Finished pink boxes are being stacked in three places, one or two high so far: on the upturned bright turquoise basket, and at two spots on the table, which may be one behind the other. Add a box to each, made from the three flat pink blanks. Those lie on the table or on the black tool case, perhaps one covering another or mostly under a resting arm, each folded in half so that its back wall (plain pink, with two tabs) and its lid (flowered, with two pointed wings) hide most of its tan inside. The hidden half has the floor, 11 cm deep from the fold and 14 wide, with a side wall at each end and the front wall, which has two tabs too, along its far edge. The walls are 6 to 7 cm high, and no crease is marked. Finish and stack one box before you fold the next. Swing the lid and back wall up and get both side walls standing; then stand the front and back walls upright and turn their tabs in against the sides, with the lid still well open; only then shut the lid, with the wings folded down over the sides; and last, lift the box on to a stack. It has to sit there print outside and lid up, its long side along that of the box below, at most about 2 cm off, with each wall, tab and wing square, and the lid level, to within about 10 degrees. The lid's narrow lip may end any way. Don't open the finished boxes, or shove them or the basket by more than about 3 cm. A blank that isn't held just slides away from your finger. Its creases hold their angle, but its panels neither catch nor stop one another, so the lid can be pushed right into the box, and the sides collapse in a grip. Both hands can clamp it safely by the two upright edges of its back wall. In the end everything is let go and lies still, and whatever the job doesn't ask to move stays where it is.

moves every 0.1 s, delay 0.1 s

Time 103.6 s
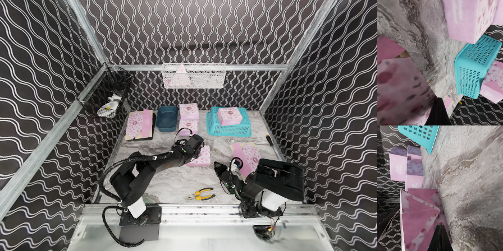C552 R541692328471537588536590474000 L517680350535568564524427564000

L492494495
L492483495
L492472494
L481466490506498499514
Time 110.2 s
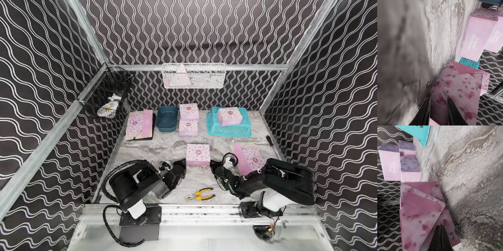C552 R535692331470545584532588465000 L496694331535545582499413548024

R484496494500493504500 L519489498502508495500
R484496494500493504500 L519489498502508495500
R487494494501494503500 L515487498503505495500
R491492494502495502500 L511485498503503496500
R491483495503495502500 L509477499504500496500
R492474497503495502500 L507470499504498496500
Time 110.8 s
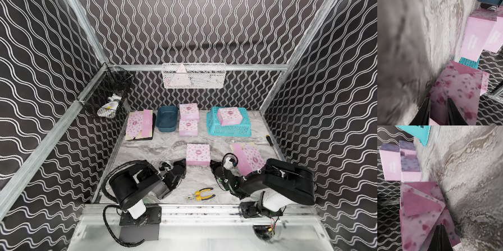C552 R535691331470544585532588465000 L495693331534544583499412548024

R490463503503495501500 L508459505504499496500
R488459509503494499500 L509454510503500497500
R486454518502494497500 L508448520502500498500
R483452524502492496500 L507445527502501499500
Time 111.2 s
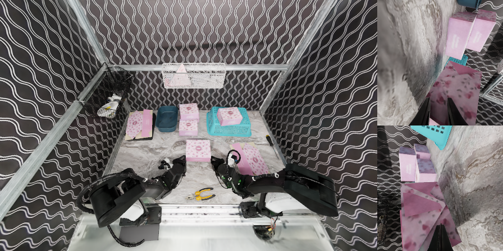C552 R534679333470538588528591471000 L495681333531538587494409542024

R479453527499490495500 L506445532
R477458529497487494500 L507448533498505501500
R476463533496486494500 L508453536496506502500
R475466535496485494500 L510456537495508502500
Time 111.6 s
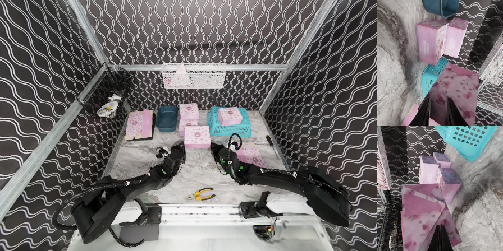C552 R533658349471533590527593474000 L493661348524534591490408537024

R474477533495484494500 L510467535495508502500
R473490530494484493500 L511480533494509501500
R475501523494485494500 L514491527494509501500
R474506523494485495500 L514496528495509501500
